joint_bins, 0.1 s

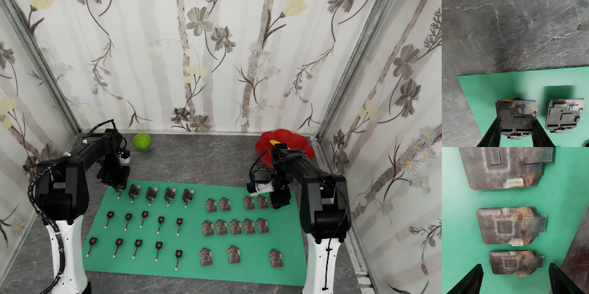R joints 5 125 94 -58 1 -88, 411 -265 27, -1 -1 -100, 100 6 -1, 70. L joints 4 130 104 -65 2 9, 432 334 34, -3 -1 -100, -10 -100 1, 33. Camera -99 -41 874, 67 -1 -74, 3 -100 4

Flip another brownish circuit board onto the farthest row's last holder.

128 128 128 128 128 128 185 128 128 128 128 128 128 60
